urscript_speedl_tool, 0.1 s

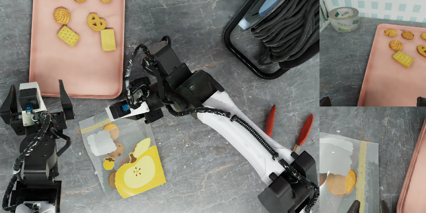R 75 819 55, -68 68 -27, -38 -1 92, 24. L -107 768 95, -13 36 92, 99 0 15, 92. Camera 854, 20 98 8, 98 -20 0

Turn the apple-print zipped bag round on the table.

speedl(in_tool([0.000, 0.000, 0.000, -0.03, 0.00, 0.04]), a=5) # right
rq_move(190) # right
speedl(in_tool([0.000, 0.000, 0.000, 0.00, 0.00, 0.00]), a=5) # left
rq_move(0) # left
